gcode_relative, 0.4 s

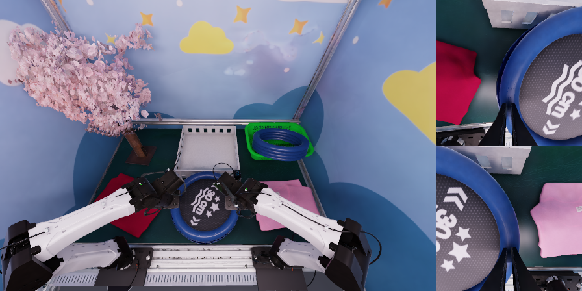R 189 -143 122, 30 -2 -95, 1 -100 2, 10. L 193 128 121, 29 -8 -95, 0 -100 9, 10. Camera -53 -55 795, 63 -1 -77, 0 -100 1

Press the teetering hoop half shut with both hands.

T1 G91 G1 X1.1 Y-3.0 Z28.4 A-0.4 B0.2 C-0.2 S9.7
T2 G91 G1 X1.3 Y-0.3 Z8.1 A-2.4 B2.6 C-0.4 S50.6
